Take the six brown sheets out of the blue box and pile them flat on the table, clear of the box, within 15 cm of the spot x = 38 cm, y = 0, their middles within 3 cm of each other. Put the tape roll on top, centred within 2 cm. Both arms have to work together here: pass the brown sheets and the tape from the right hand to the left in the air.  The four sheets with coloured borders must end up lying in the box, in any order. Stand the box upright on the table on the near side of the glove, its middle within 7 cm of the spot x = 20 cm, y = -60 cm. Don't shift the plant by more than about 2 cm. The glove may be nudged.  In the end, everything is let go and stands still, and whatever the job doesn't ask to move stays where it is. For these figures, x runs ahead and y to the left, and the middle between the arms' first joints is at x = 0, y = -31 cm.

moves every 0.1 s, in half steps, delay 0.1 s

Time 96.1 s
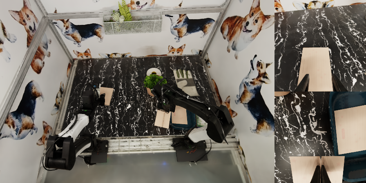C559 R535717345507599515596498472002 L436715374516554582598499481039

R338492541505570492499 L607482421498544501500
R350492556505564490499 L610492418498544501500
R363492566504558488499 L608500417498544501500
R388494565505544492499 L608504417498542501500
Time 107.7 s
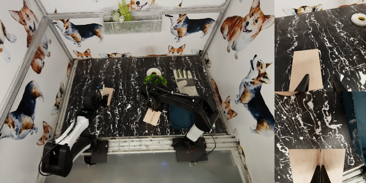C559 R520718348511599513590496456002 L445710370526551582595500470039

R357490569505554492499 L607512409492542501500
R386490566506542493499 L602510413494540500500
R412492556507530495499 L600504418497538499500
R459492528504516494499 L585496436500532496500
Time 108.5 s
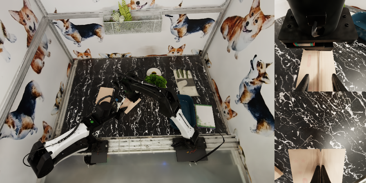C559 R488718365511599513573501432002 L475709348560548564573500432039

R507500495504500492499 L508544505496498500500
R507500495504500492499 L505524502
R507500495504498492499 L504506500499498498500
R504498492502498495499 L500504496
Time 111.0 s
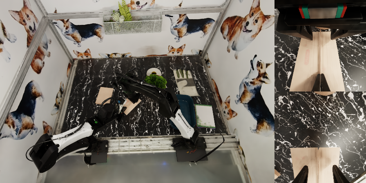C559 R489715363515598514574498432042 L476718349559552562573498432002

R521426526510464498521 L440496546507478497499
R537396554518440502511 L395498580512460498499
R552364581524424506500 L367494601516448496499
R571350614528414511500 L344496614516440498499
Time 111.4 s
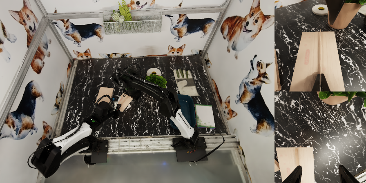C559 R492707367513597519584499445062 L464720357548551571584497446002

R577346638533406513500 L338500614515438501499
R584382655534402511500 L365510591510450503499
R578418663534398506500 L393510572506460504499
R571458668537396508500 L441494548508480504499
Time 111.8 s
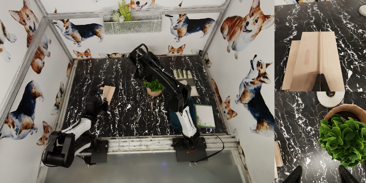C559 R508690389500595531597507479062 L438727371518554582598497480002

R565478672544396509500 L469478537511490502499
R556514667546396508500 L487470528512496504499
R550530661548396510500 L495472526512500504499
R532552653549396511500 L496474523510500503499
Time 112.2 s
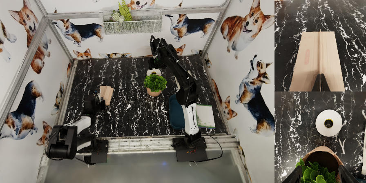C559 R528695414486592536598508518062 L433728373513555582599497486002

R519578649548396510500 L495476521510500503499
R504620631541400508500 L495476521510500503499
R495642613536404506500 L495476521510500503499
R488622581528424507500 L496478518510500503499
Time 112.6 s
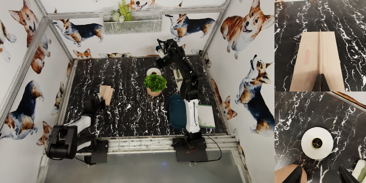C559 R538714434468587537582506557062 L433727374513554583599497486002

R484592559524440508500 L498486511505500502499
R479526542523460511500 L500494504
R477484536523474511500
R475462531521484511500
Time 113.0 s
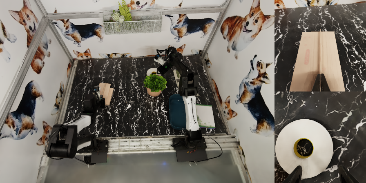C559 R541735439461587528566505575062 L432725376513551585599499486002

R478464526519488510500 L499504498
R480474520515490511500 L499504498
R481476518512492510500
R480476516512492510500
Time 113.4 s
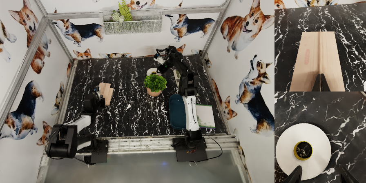C559 R540734441460586530564503577062 L432725376513551585599499486002

R480476516512492510500
R484478515510494509500
R489482511507496506500
R494486507506498504500
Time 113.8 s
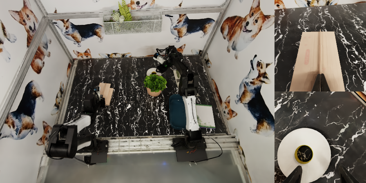C559 R539732442456584532562502578062 L432725376513551585599499486002

R498492505
hold
hold
R502502495
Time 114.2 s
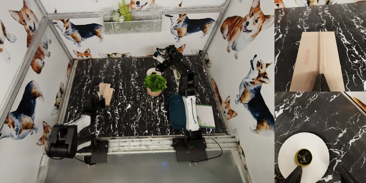C559 R538731443454582534561501579062 L432725376513552585599499486002

R502500495
R500496496
R501494497
R502492499
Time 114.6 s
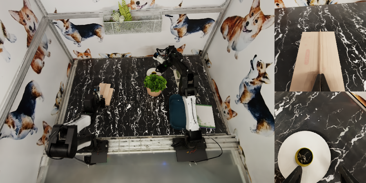C559 R538732443454583533561502579062 L432725376513552585599499486002

R503488501
R501488502
R501488502
R501490502
R501490502
R501494502
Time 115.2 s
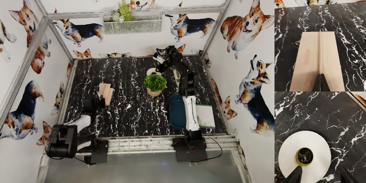C559 R538732442454582533561502579062 L432725376513552585599499486002

hold
hold
hold
R498508505 L501492508509500501499
R493516511497502499500 L500486517517500500499
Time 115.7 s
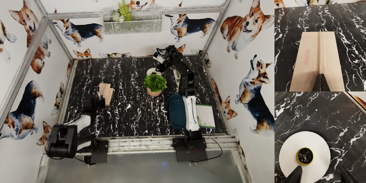C559 R538731443454582534561502579062 L432725376513552585599499486002

R481526522502502499500 L501502519519500499499
R470544533503500501500 L499522515519500499499
R470582522 L499552498508500499499
R473606512494498500500 L500562487500500500499
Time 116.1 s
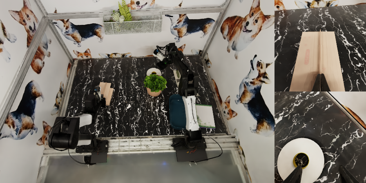C559 R537727447454580539562497579062 L433729378513549586599499486002

R483608494489500498500 L500540489500500500499
R491596488487500499500 L499520492502500499499
R494576489489502498500 L500502494
R493564492491500499500 L499500492
